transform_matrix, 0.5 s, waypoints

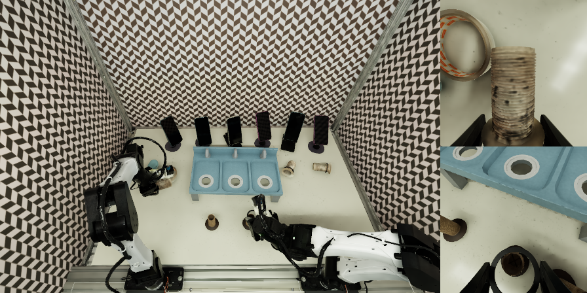R 187 -53 98, 67 35 -66, 43 -90 -4, 48. L 329 357 69, 15 -13 -98, -90 -42 -8, 56. Camera -117 67 892, 63 1 -78, 0 -100 -1
right matrix: 0.605 0.429 0.671 0.187 0.256 -0.903 0.346 -0.053 0.754 -0.038 -0.656 0.098; gripper: 0.048
left matrix: 0.403 -0.903 0.148 0.329 -0.897 -0.422 -0.132 0.357 0.182 -0.080 -0.980 0.069; gripper: 0.056

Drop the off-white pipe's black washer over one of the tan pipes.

right matrix: 0.620 0.419 0.663 0.191 0.279 -0.908 0.313 -0.048 0.733 -0.009 -0.680 0.087; gripper: 0.032
left matrix: 0.404 -0.903 0.147 0.330 -0.897 -0.423 -0.132 0.355 0.182 -0.078 -0.980 0.041; gripper: 0.038
